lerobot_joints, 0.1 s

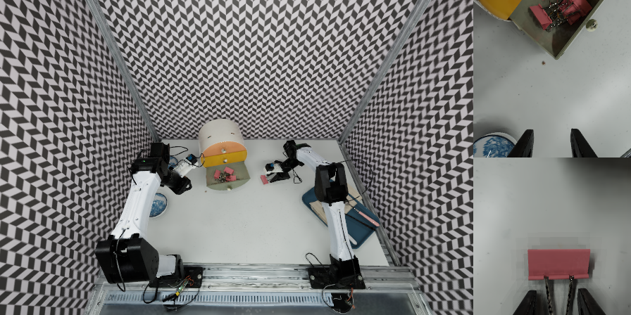R joints 12 143 118 -62 -40 -97, 453 -104 16, -12 64 -76, 95 29 9, 37. L joints 4 79 77 -70 17 41, 296 278 207, 31 -28 -91, -64 -77 1, 32. Camera -103 64 880, 63 1 -78, 1 -100 -1
{"right_j1.pos": 11.5, "right_j2.pos": 143.3, "right_j3.pos": 117.5, "right_j4.pos": -62.3, "right_j5.pos": -40.2, "right_j6.pos": -96.9, "right_grip.pos": 39, "left_j1.pos": 4.3, "left_j2.pos": 78.9, "left_j3.pos": 77.5, "left_j4.pos": -69.7, "left_j5.pos": 17.3, "left_j6.pos": 41.5, "left_grip.pos": 34}

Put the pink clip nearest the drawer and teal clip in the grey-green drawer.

{"right_j1.pos": 11.6, "right_j2.pos": 143.8, "right_j3.pos": 116.0, "right_j4.pos": -59.6, "right_j5.pos": -40.2, "right_j6.pos": -96.8, "right_grip.pos": 39, "left_j1.pos": 4.3, "left_j2.pos": 78.9, "left_j3.pos": 77.5, "left_j4.pos": -69.7, "left_j5.pos": 17.3, "left_j6.pos": 41.5, "left_grip.pos": 34}
